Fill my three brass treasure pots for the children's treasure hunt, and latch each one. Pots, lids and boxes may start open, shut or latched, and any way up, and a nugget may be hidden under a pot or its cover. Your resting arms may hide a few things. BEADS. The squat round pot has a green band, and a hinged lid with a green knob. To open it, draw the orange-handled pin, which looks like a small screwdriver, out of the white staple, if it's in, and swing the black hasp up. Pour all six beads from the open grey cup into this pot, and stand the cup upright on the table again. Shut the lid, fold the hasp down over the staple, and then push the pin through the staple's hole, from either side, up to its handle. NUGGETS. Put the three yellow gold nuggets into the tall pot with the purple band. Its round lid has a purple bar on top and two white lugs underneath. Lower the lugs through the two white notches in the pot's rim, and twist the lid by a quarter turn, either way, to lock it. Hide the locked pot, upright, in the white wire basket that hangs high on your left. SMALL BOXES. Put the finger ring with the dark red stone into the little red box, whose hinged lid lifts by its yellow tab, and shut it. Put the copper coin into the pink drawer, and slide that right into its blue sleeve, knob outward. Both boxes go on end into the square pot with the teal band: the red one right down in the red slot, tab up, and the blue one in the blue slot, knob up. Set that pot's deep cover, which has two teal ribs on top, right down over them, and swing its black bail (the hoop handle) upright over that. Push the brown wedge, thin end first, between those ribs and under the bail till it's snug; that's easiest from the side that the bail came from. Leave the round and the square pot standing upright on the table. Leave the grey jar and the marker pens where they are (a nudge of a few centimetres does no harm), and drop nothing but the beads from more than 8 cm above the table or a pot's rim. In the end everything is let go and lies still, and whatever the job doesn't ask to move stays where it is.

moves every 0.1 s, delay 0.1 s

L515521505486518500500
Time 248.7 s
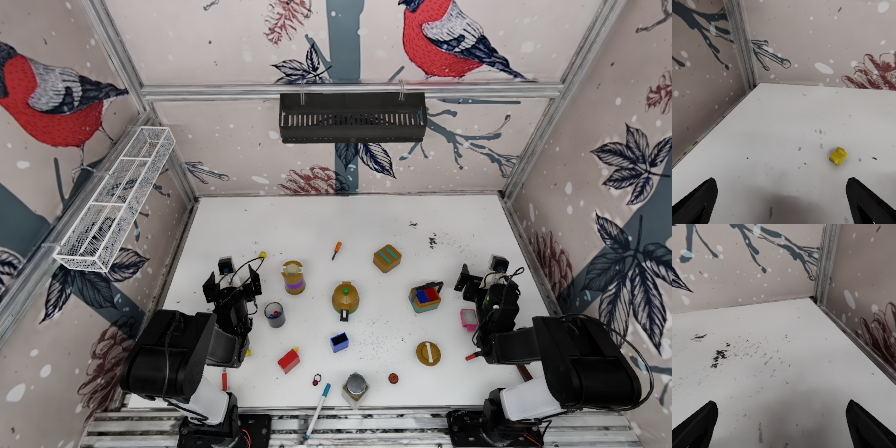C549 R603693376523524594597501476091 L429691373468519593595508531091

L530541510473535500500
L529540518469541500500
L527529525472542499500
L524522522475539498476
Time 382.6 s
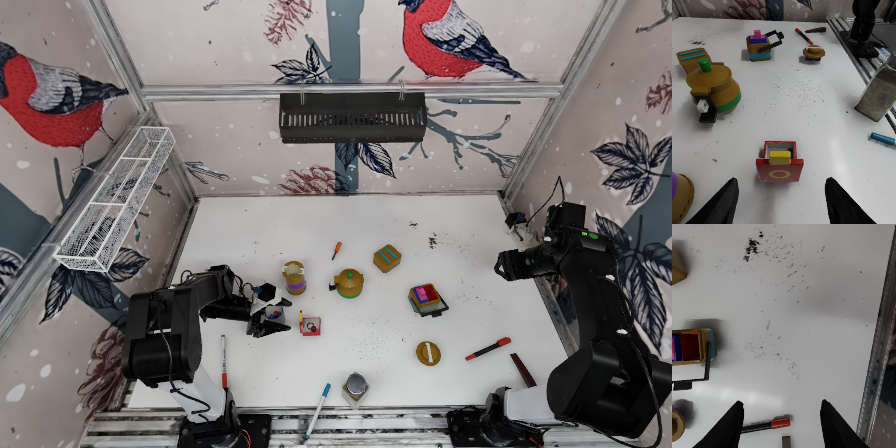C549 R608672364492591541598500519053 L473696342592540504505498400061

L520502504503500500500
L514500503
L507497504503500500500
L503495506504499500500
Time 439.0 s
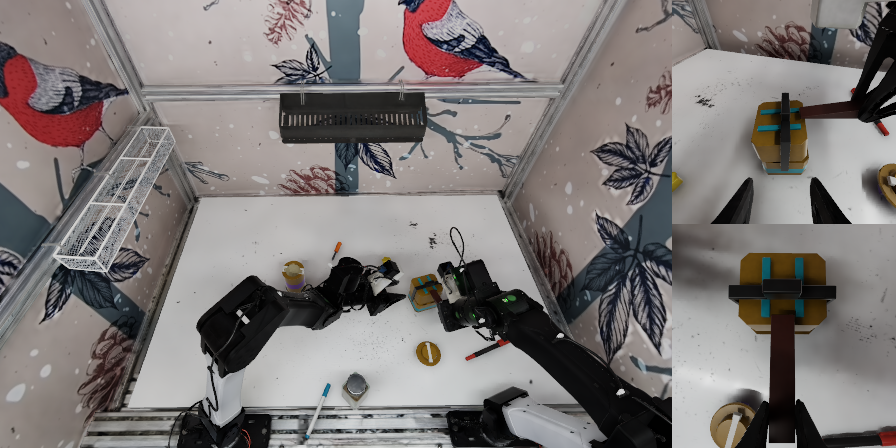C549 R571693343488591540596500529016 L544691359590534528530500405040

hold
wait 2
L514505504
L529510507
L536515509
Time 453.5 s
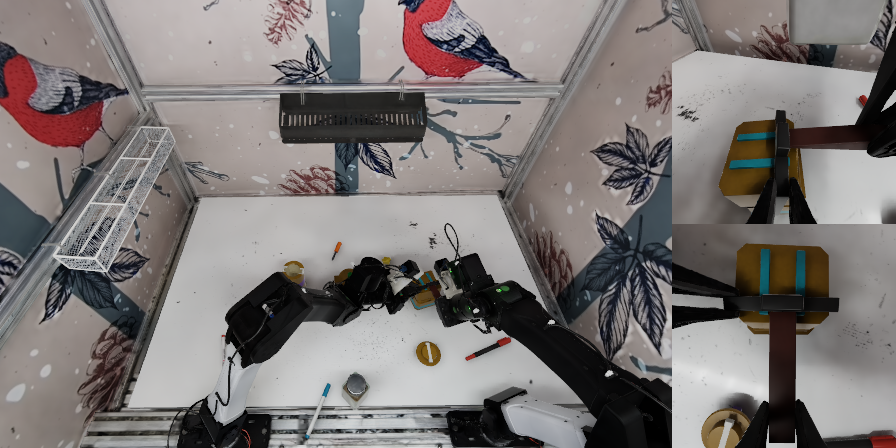C549 R571694346491593537595497531016 L556694362590534528529500404010

R500503499 L501501498
R500503498 L501501498
R500502498 L501500498
R498501505493501500490 L501501498
R496500513487502499490 L501500498
R496499512488501500490 L501500498
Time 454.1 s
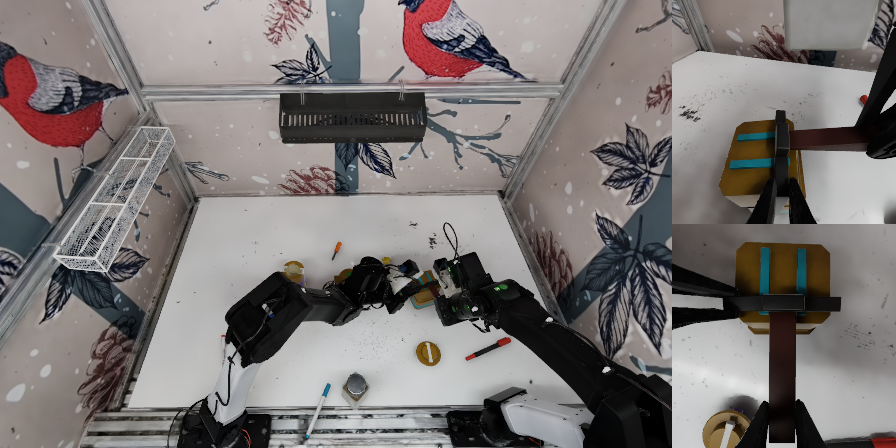C549 R570694347491594533595498531016 L556694363590534528530501405010

R498496508494501500490 L503501494
R501495500 L504501491498503499491
R501495499 L505501490498503499491
R501495499 L504501491498503499491
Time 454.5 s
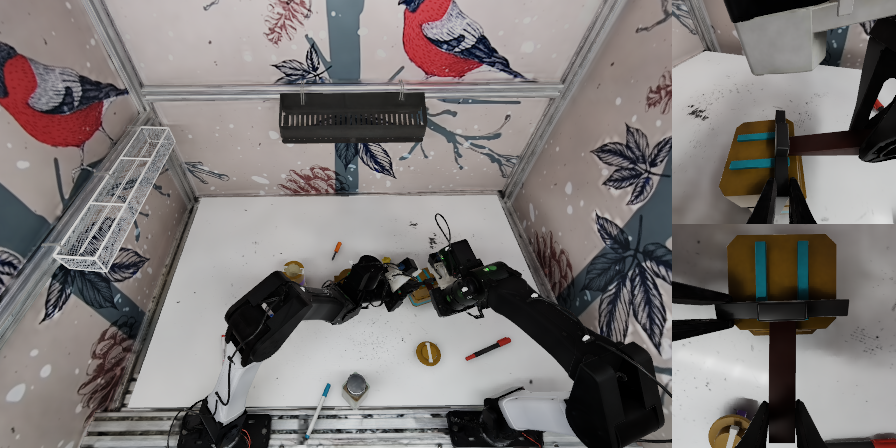C549 R569695350492596526595500531016 L555694365589534530531502405010

R501495499 L504501491498503499491
R501495499 L504501491498503499491
R501495500 L504500492498503499491
R500496501 L503501493
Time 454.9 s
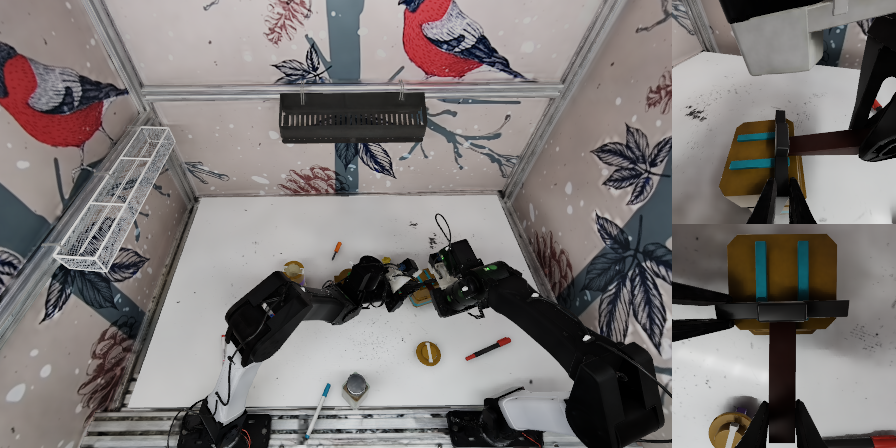C549 R570695349492597525595500530016 L556694364590534529531502405010

R499496502 L502501494
R499497503 L501501495
R498497504 L501501496
R498497504 L501501496
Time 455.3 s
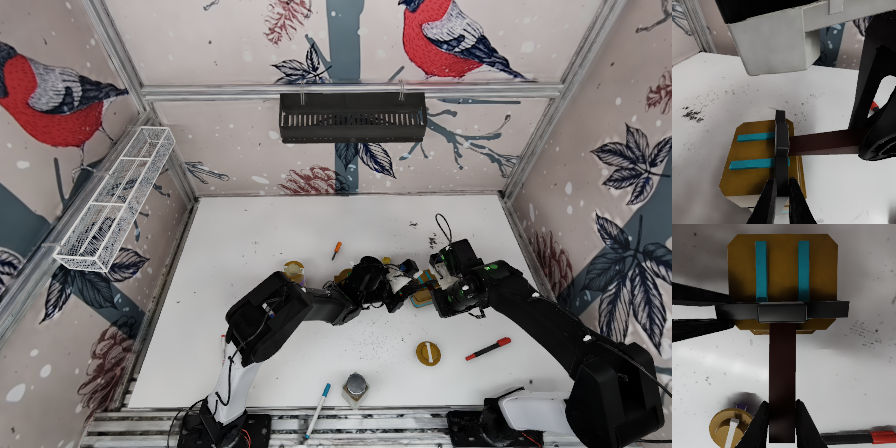C549 R570694348493597524595500530016 L556694363590533529530501405010

R498497504 L501501496
R498497504 L501501496
R498497504 L501501497
R499497504 L501501497
R498497504 L501501497
R498497504 L500501497
R499498503 L501501497
R499498503 L501501497
R498500506501500500490 L500501497
R498502508499499499490 L500501497
R498502508 L500501497
R498502508 L500501497
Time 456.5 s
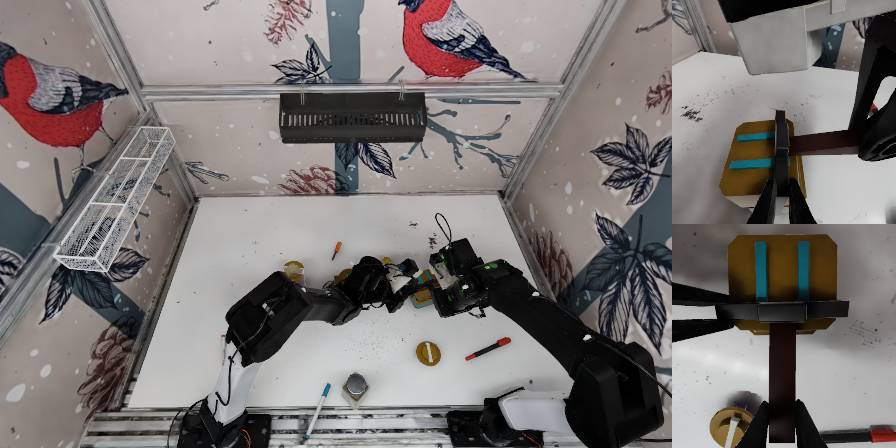C549 R570694348493597523595500530016 L556694363590533528530500405010

R498503508 L500501497
R498503508 L500501497
R498503508 L500501497
R498503508 L500501497
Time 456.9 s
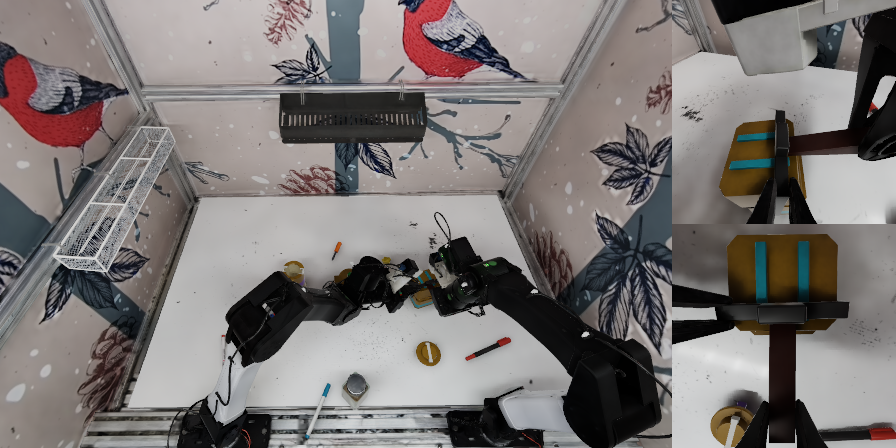C549 R570694349493597522595500530016 L556694363590533529530500405010

R498503508 L500501497
R498503507 L500501497
R498503507 L500501497
R498503507 L500501497
R498503507 L500501497
R498503507 L500501497
R498503507 L501501497
R496504513 L500501499
R495504518 L499501501
R494503521500499499490 L499501502
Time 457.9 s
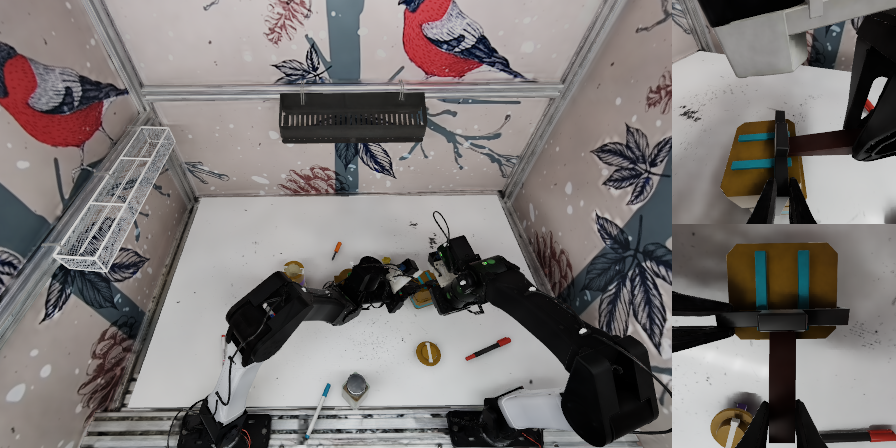C549 R570694350494597521595500530016 L556694363590533528530499405010

R493503525
R492503527 L501501499502502502491
R492504528 L502501497502502502491
R492504529504500500490 L503501495502503502491
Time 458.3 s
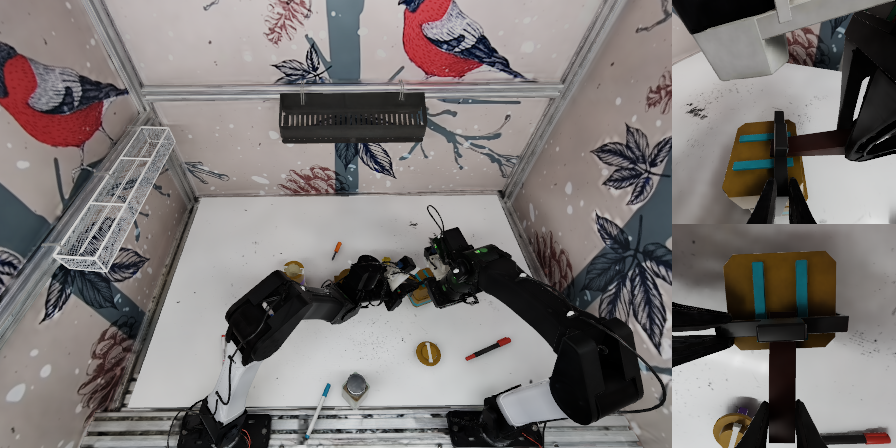C549 R568694353495598517595499531016 L555694365590532530532498405010

R492505530505500501490 L504501493502504502491
R492505531505501501490 L505501490502505502491
R492506531506501501490 L507502487502506502491
R493506529506502501490 L508502485502507502491
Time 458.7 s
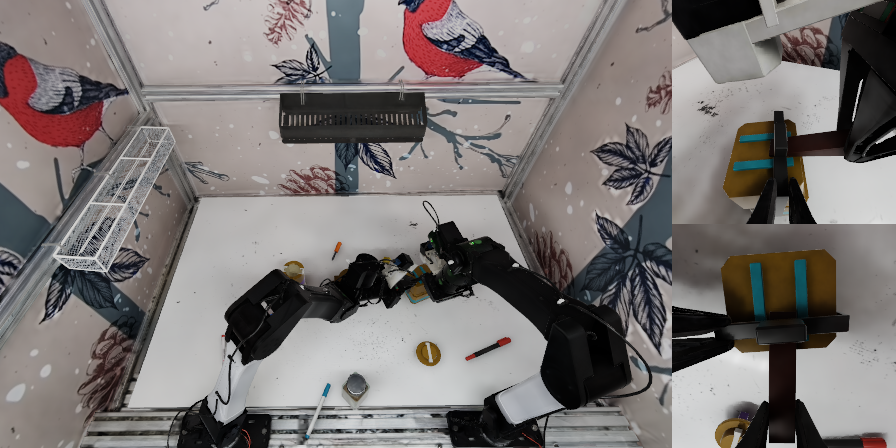C549 R567694356495599515595500533016 L553694368588532534536498407010

R494506526507502501490 L509501483502508502491
R495506524507502501490 L511501478501509502491
R495506524508502501490 L512501474501509502491
R495506524508502501490 L512501475501509502491
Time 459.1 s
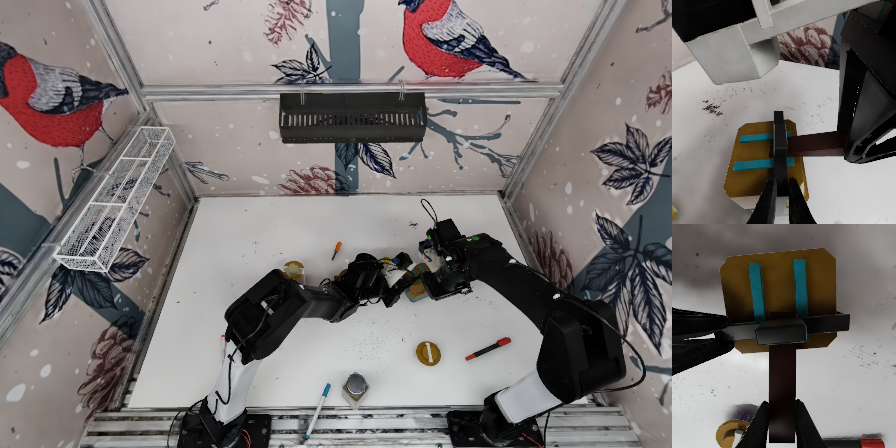C549 R566694357495599514594500533016 L553694369588532535538499407010

R495506524508502501490 L511501475501509502491
R495506523508502501490 L512501475501509502491
R495506523507502501490 L512501475501509502491
R495506523508502501490 L512501475501509502491
R495506523508502501490 L512501475502509502491
R495506523508502501490 L512501474502509502491
R495506523508502501490 L512501474502509502491
R495506523508502501490 L512501475502509502491
R495506523508502501490 L512501475502509502491
R495506523508502501490 L511501475501509502491
R495506523508502501490 L512501475501509502491
R495506523508502502490 L512501474501509502491
R500500500500500500490 L500500500500500500491
hold
hold
L501500498
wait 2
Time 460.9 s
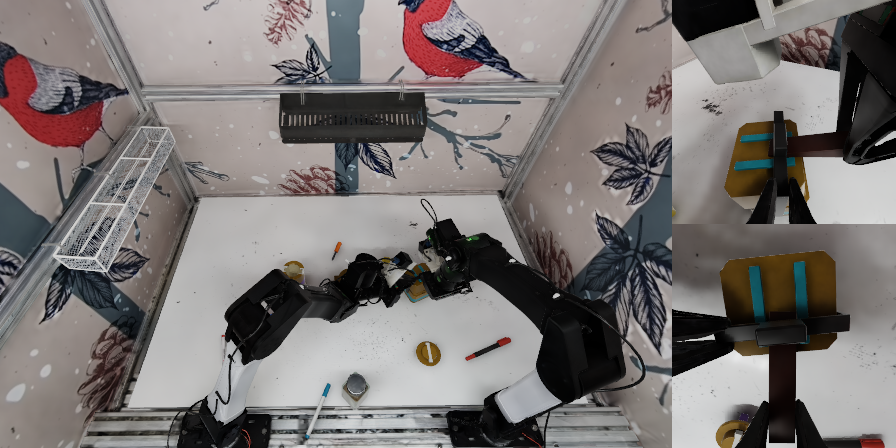C549 R566694357495599514594500533016 L553694369588532535538497408010

R502499496502501501490 L502500495502502501491
R504498491504501501490 L503501492503504502491
R507498484505502502490 L505501490503505502491
R509497479506502502490 L506501488503506502491
R509496477506502502490 L505501489503505502491
R508495478507502502490 L502502493503503503491
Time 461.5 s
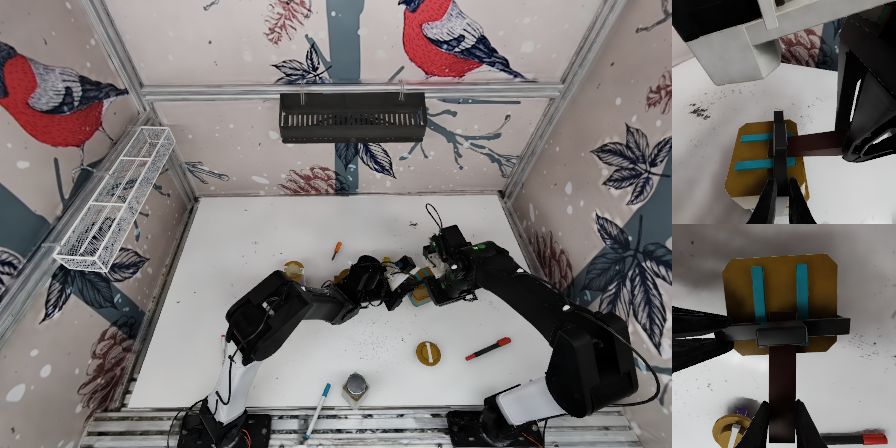C549 R569694353495599516595499532016 L555694365590532530532498405010

R505495486506501502490 L499502498503501503491
R502495493505501502490 L497502501503500503491
R499496499504500502490 L494504506502497504491
R498497499503500502490 L494505507501497504491
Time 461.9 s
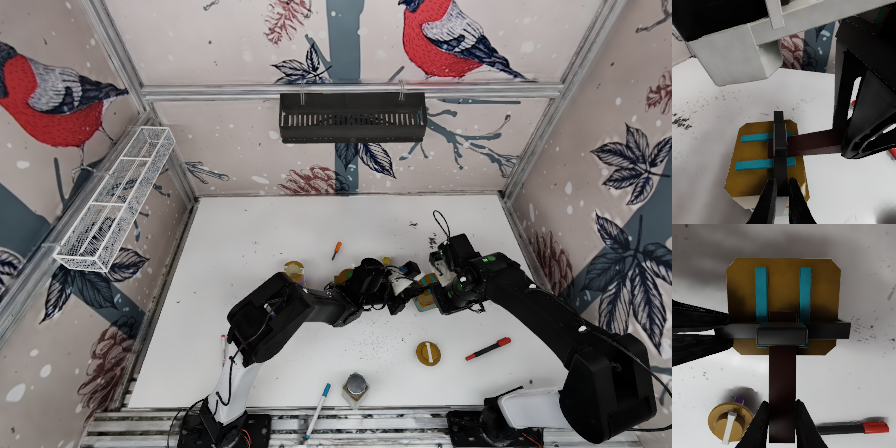C549 R571693349496598519595498530016 L558693361592530525526500403010

R498497499503500502490 L494505507501496504491
R499497499503500502490 L494505507501496504491
R498497499503500502490 L494505507501496504491
R498497500503500502490 L493505508501496504491
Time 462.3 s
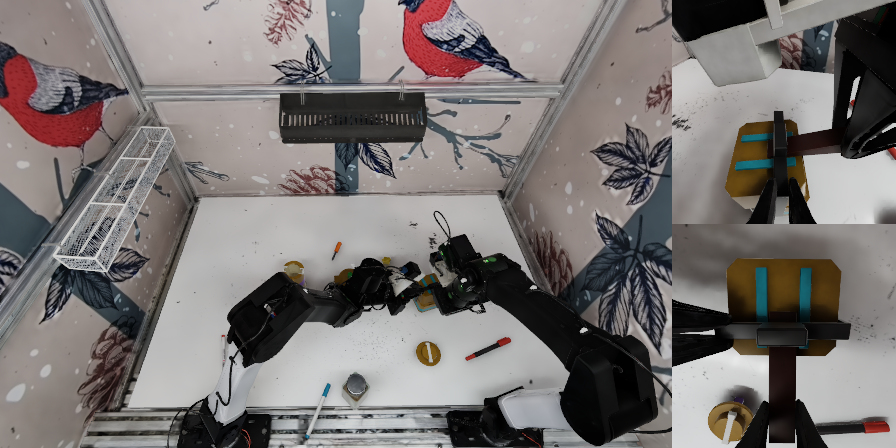C549 R571693348495598520595499530016 L558693360592530524525501403010

R497496502502500502490 L493505509500495504491
R497497502 L492505510500495504491
R497497503 L492506510500495504491
R497497503 L492506510500495504491
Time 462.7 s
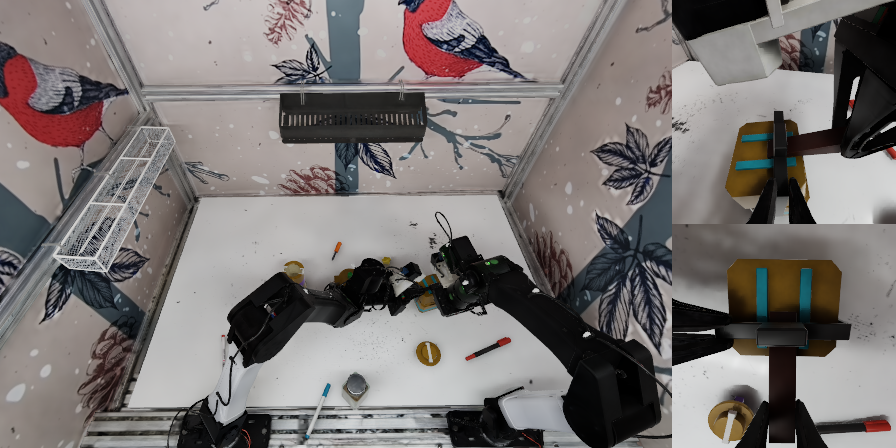C549 R571693348495598521596499529016 L558693360592530524524501403010

R497497503 L492506510499495504491
R497498503 L492506510499495504491
R497498503 L492506510499495504491
R499495496502501500490 L492506510499495504491
R501492490502502499490 L492506510499495504491
R502493490 L492506510499495504491
R501497491 L491511510498494506491
R501503492 L491515511498493507491
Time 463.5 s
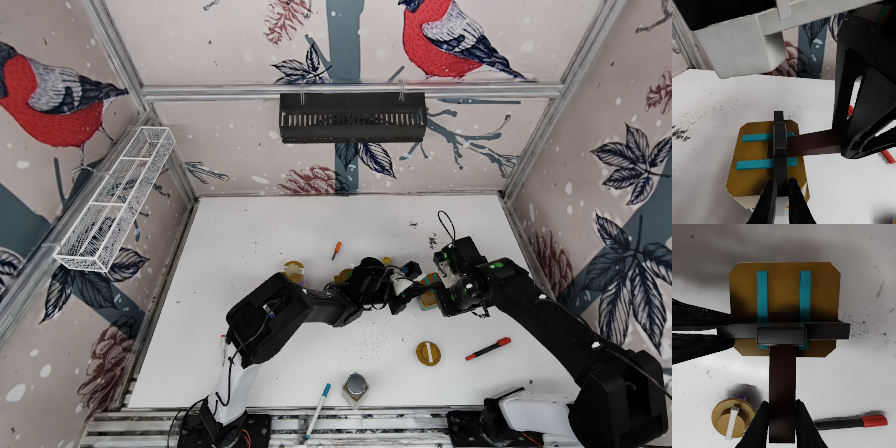C549 R571690347495597525596498527016 L559690360593527523523502403010

R501505493497500498490 L490517511497493507491
R501505493497500499490 L490517512497493507491
R501505493497500499490 L490517512498493507491
R501504494497500499490 L490517512498493507491
R501504494 L490516512498493507491
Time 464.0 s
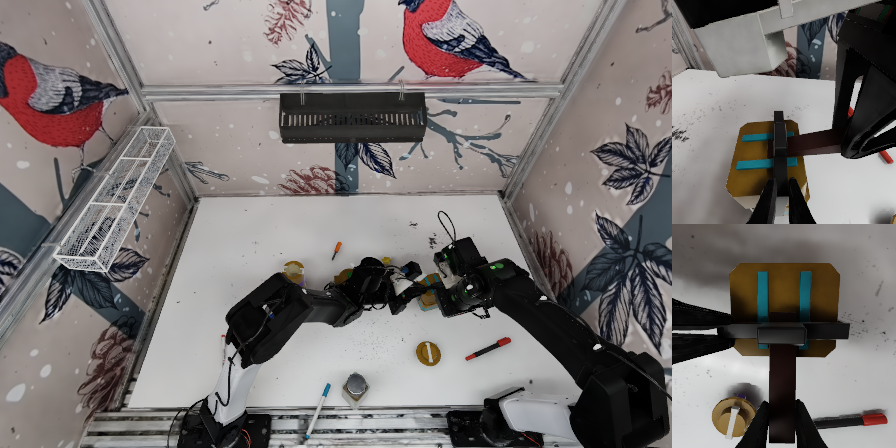C549 R571691347495597525596498527016 L559690359594527522523502403010

R501503495 L490516513498492507491
R501503495 L490516513498492507491
R501502496 L490515514499492506491
R500502497 L490514515499492506491
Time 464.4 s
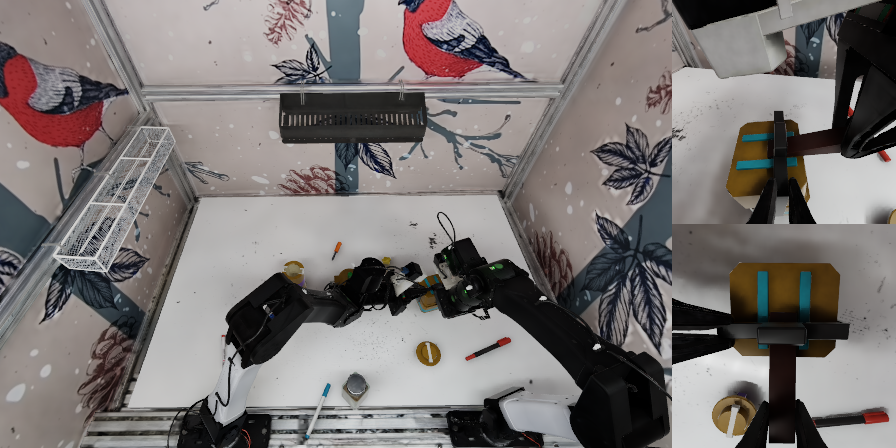C549 R571691346496597524596498527016 L559691359594528521522501402010

R500501498 L490514515499492506491
R500501498 L490514515499492506491
L490513516499491506491
L490513516499491506491
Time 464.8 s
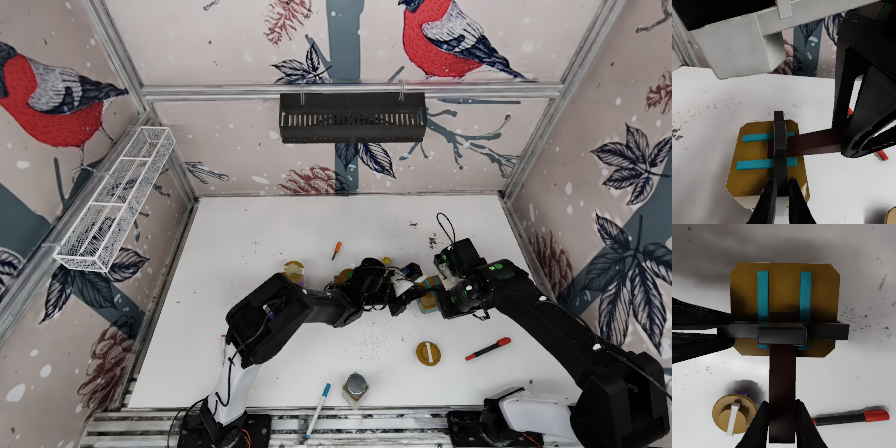C549 R571691346496597523596498527016 L559691358594528521521501402010

L490513517500491506491
L490513517500491506491
L490513517500491506491
R500501500501500500490 L490513517500491506491
R500501500501501499490 L490513517500491506491
L490513517500491506491
L490512518500490505491
R501499502 L490511518500490505491
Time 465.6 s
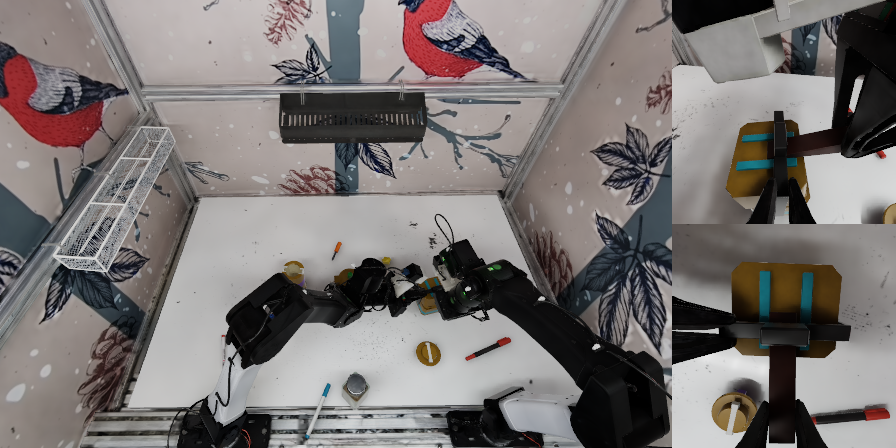C549 R571691345497597522596497527016 L559692358594529520520501402010

R501499502 L490511518500490505491
R501499502 L490511518500490505491
R501499502 L490511518500490505491
R501499502 L490511518500490505491
L490510517500491505491
L490510517500491505491
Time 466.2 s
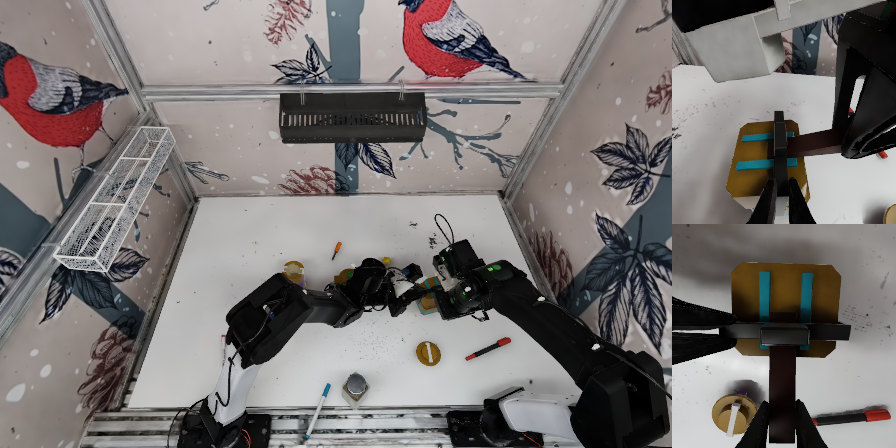C549 R571692345497597523596497527016 L559692358593529520521501402010

L490510517500491505491
L491510517500491505491
L491510517499491504491
L491510517499491504491
L491510517499491504491
L491510517499491505491
L490510517499491505491
L491510516499491505491
L491510517500491504491
R499500507501501500490 L490509519500491504491
R498500513502501500490 L490510521499491504491
R496500518 L490510520499491505491
R495501523502502499490 L490510520499491505491
R494501527 L490510519499492504491
R493499529503502499490 L491508517500493503491
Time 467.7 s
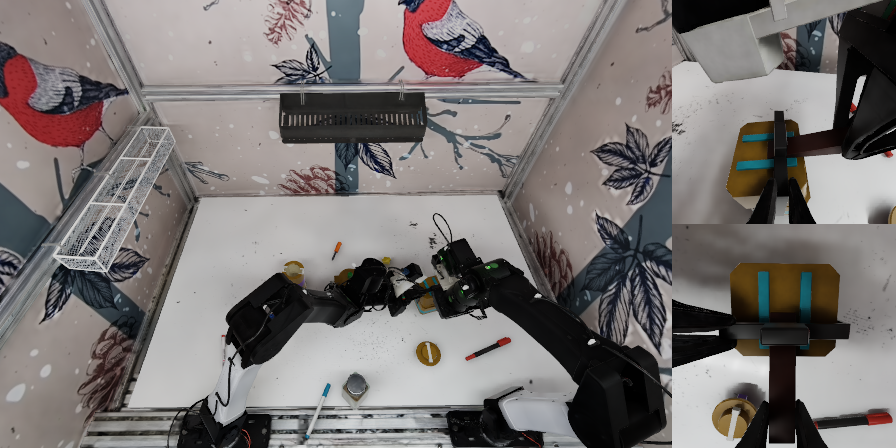C549 R570692347497597522596497527016 L558693359592531523523501403010

R494498529504502500490 L493506514500494502491
R495498529504502500490 L495506510500496502491
R496498529504502500490 L497505507500497502492
R496497530504502500490 L498504504
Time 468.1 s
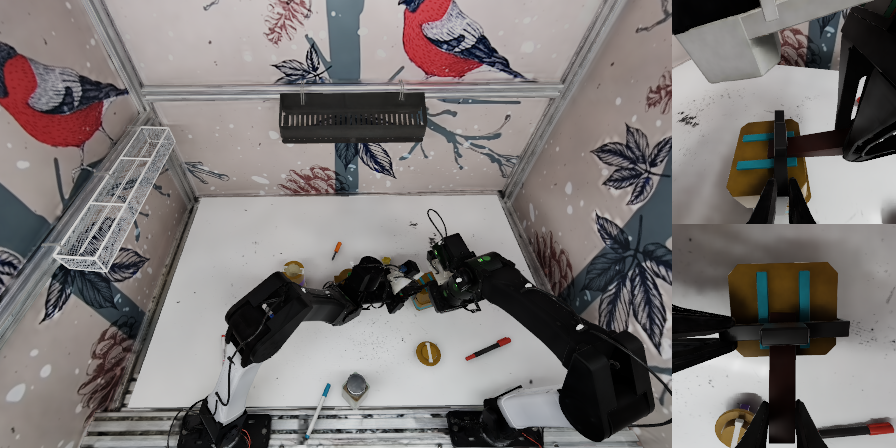C549 R569693350497598521596497527016 L556694362591532527528502404010

R497497527504502500490 L499503502
R498496524505502500490 L501502499
R499495521505502500490 L503501494
R500495521505502500490 L503501493
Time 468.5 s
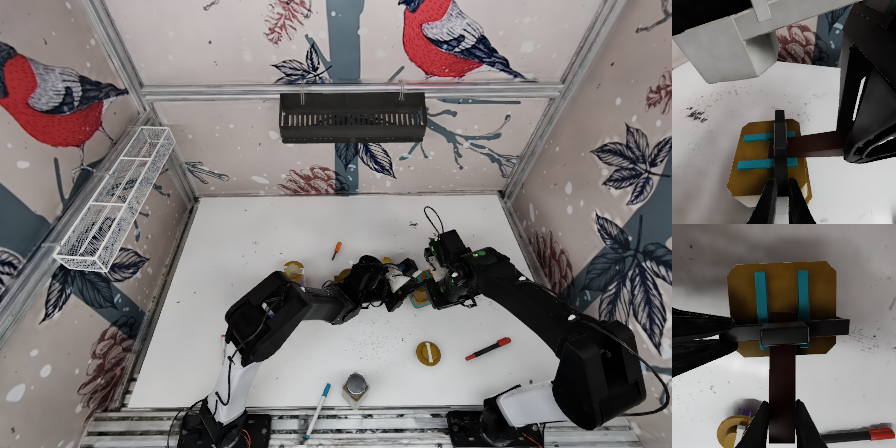C549 R568694352497598520596498527016 L555694364590533530530502405010

R500495521505502500490 L503501493
R500495520505502500490 L503501493
R500495518505502500490 L503501492499503500492
R501495516505502500490 L504501490499504500492
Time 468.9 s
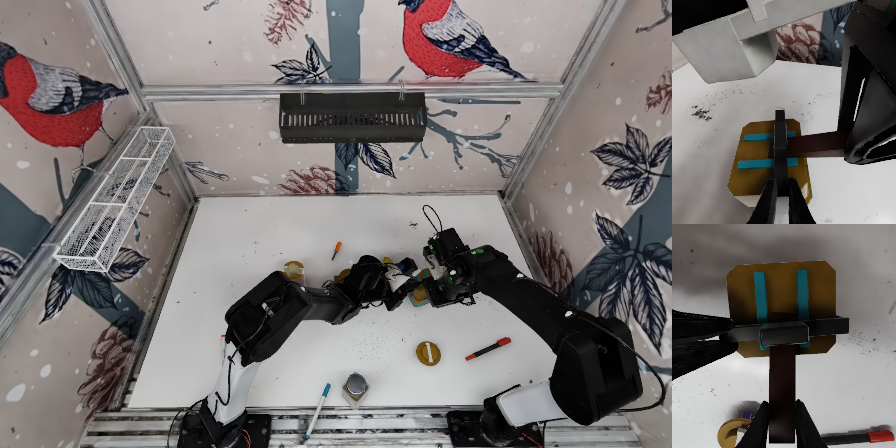C549 R567694353497598520596498527016 L555694365589533532533503406010

R501496514505502500490 L505501488499505500492
R502496512505502500490 L505502486498506500492
R502497510505502500490 L506502485498506500492
R502497511505502500490 L506502485498506500492
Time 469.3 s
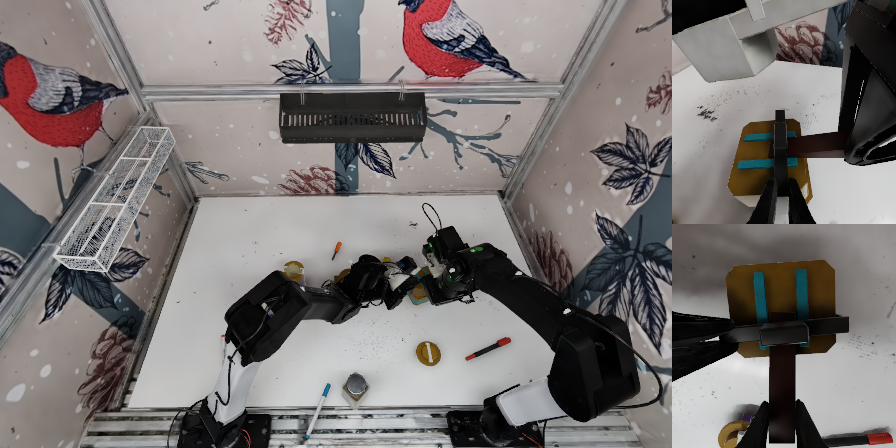C549 R567693355497598520596498527016 L555694366588533533534504406010

R502497510505502500490 L506502485498506500492
R502497510505502500490 L506502485498506500492
R502497510505502500490 L506502485498506500492
R502497510505502500490 L506502485498506500492
R502497510505502500490 L506502485498506500492
R502497510505502500490 L506502485498506500492
R502497510505502500490 L506502485498506500492
R502497510505502500490 L506502485498506500492
R504497502504502500490 L507503482497508499492
R506498494504502500490 L508503479496509499492
R508498486504502500490 L508503477496510499492
R510499479503502500490 L509504475495511499492
R511501472 L508506474494511500492
R510503469 L506509476494509501492
R509504468 L503511480494507502492
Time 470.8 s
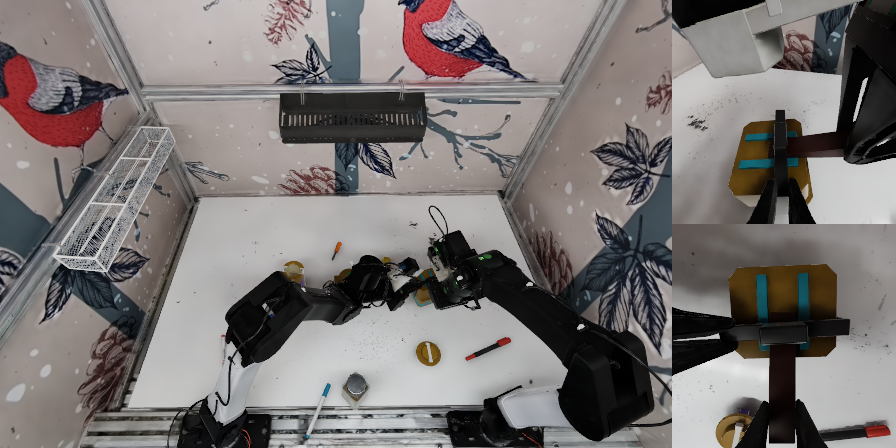C549 R569692351497597524597497526016 L557692363591530529529503404010

R508505467 L501512485494505502492
R505506472 L498513489494503503492
R503508476497499499490 L496514493494501504492
R503509480496499499490 L495515496494500504492
